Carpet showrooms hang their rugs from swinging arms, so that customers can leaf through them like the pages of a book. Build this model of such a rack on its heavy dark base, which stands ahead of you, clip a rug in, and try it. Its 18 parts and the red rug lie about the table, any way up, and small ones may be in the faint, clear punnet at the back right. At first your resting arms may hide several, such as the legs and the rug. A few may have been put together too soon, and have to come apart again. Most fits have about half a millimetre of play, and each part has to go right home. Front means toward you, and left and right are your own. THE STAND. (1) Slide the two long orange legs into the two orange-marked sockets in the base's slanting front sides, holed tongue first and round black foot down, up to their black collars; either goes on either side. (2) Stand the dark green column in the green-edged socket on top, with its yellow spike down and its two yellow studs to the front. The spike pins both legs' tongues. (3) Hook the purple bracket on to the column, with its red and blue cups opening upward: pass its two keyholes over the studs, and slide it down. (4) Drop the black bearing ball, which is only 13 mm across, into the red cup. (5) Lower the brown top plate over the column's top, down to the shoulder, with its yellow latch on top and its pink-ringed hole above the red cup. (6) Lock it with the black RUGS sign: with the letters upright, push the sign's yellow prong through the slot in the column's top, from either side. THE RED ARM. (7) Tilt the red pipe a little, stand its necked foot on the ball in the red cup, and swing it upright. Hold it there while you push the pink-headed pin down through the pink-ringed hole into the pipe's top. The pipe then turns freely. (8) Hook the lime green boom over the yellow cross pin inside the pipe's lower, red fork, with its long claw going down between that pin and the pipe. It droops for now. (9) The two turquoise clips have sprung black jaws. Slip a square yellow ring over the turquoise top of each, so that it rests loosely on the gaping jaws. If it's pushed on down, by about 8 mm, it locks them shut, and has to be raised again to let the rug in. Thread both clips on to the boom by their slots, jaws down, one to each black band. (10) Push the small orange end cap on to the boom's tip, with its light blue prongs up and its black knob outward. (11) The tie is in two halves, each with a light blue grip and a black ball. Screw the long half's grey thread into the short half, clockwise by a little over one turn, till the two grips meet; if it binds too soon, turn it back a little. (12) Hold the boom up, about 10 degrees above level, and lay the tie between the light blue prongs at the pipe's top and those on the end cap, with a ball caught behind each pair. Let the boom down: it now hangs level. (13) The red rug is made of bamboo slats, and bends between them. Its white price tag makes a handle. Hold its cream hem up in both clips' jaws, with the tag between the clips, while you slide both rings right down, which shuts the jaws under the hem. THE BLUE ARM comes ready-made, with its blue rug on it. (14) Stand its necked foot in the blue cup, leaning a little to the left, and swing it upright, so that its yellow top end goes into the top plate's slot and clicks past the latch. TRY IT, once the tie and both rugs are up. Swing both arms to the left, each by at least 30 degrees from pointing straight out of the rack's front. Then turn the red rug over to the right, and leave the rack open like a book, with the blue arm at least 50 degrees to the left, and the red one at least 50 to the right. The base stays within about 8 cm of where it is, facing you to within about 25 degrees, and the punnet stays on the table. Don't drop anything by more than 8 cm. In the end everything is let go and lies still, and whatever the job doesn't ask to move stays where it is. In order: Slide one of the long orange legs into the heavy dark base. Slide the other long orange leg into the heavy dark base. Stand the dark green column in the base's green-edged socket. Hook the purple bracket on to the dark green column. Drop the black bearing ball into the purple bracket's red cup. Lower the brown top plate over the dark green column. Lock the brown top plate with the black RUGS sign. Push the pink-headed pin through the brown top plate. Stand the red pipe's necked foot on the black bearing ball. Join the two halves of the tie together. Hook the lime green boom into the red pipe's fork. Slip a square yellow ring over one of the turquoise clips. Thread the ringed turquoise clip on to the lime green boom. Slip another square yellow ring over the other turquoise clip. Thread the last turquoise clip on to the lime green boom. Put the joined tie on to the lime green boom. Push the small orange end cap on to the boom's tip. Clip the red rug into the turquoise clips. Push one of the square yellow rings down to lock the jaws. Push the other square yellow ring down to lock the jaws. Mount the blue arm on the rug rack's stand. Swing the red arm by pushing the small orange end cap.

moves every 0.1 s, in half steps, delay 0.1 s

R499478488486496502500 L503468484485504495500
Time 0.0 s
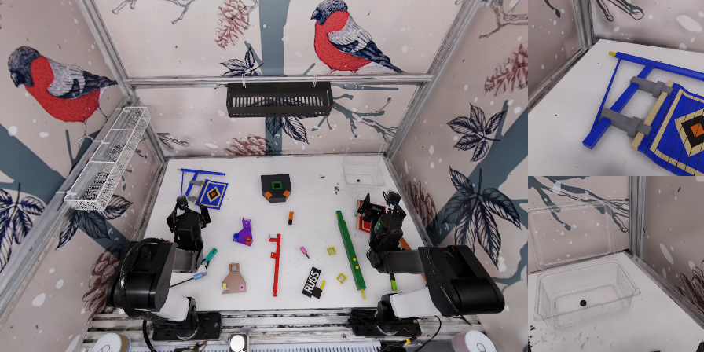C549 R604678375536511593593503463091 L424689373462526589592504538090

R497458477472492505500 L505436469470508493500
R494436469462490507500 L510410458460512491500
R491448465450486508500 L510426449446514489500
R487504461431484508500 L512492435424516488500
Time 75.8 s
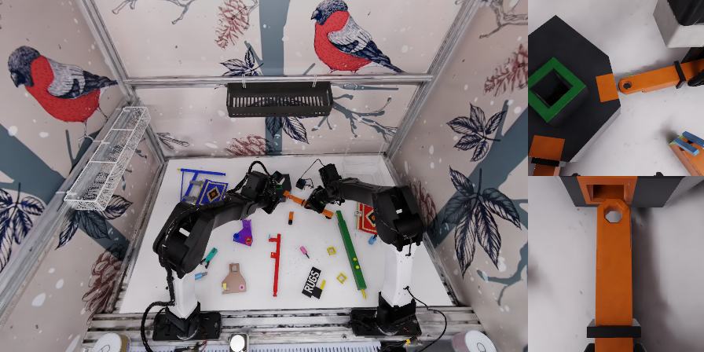C549 R541714392458587526550499586018 L509694388550567555572502431036

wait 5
R502498495500502500490
R502496490502504501490
R501494492
R500486500
R498482504
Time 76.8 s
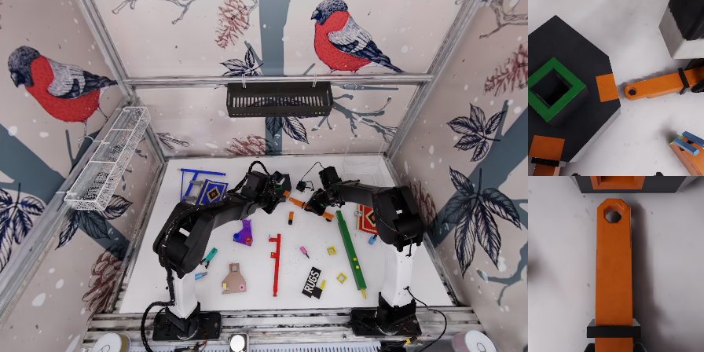C549 R542716390458587525551500586018 L509694388550567555572502431036

R500482504
R500482504
R502482505
R502484505
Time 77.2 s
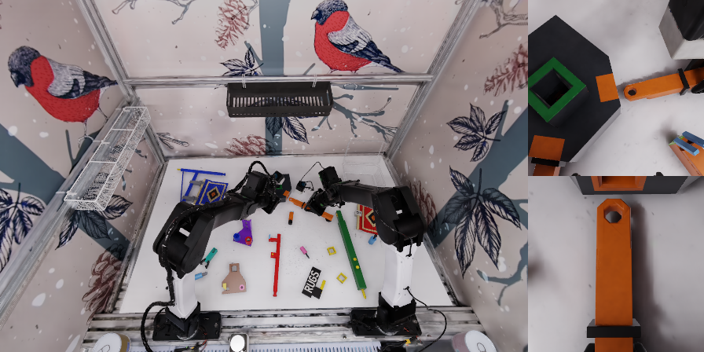C549 R541716390458587525552500586018 L509694388550567555572502431036

R502486505
R501494503
hold
hold
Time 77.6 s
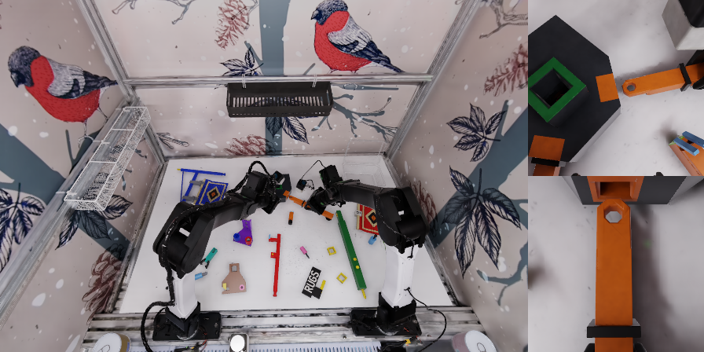C549 R541714391458587527552499586018 L509694388550567555572502431036

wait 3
R497500503
R494500504
R492500507501500503490
R489500510
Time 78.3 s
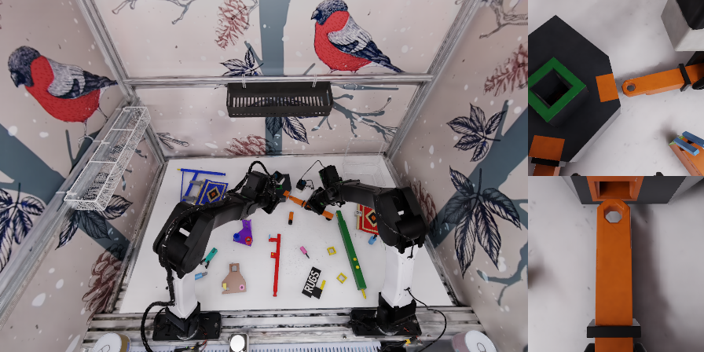C549 R541714391458587527552499585018 L509694388550567555572502431036

R488500512
R485500513
R484500515
R485500518
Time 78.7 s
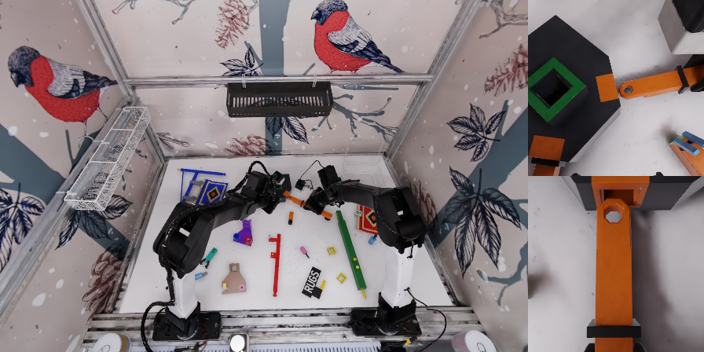C549 R540713391458586527552498585018 L509694388550567555572502431036

R487504518
R485506519
R482506520
R479504521
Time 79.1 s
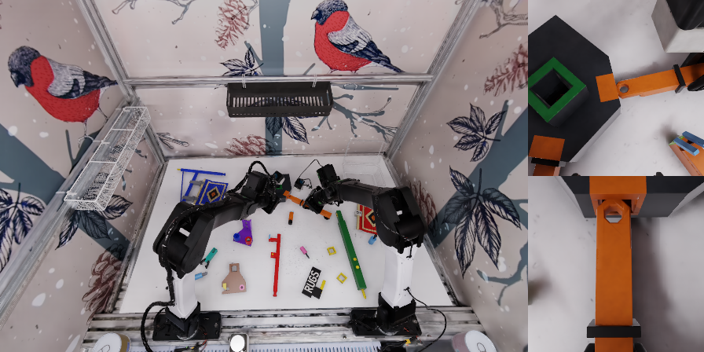C549 R539713391458587527552498585018 L509694388550567555572502431036

R480504520
R484504517
R487504514
R487504514
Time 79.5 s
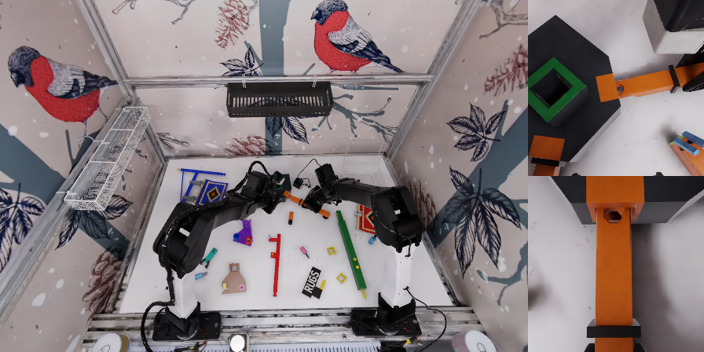C549 R538713392459587527553498585018 L509694388550567555572502431036

R487502514
R487504514
R489502510
R493502506
R498502504
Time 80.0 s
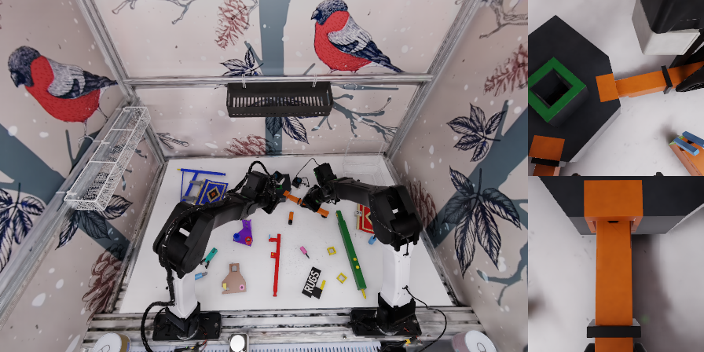C549 R537713393458587527552498585018 L509694388550567555572502431036

hold
hold
hold
hold
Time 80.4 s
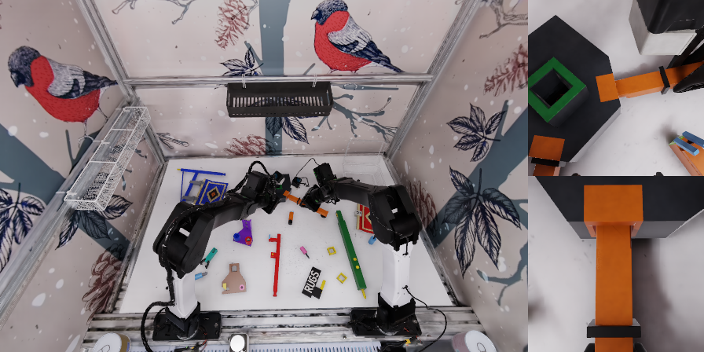C549 R537714394457586527552498585018 L509694388550567555572502431036

hold
R500502504501498507490
R499504508503498512490
R490502508504496511490
R484502506503496508490
R485500504505498504490
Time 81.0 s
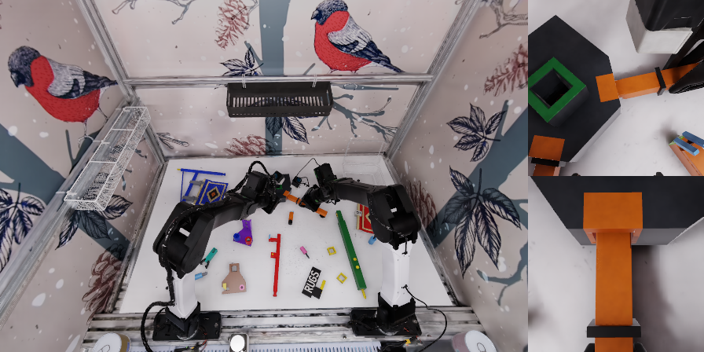C549 R536714395454584527551500586018 L509694388550567555572502431036

R484498506
R485498509
R484498510
R482500511
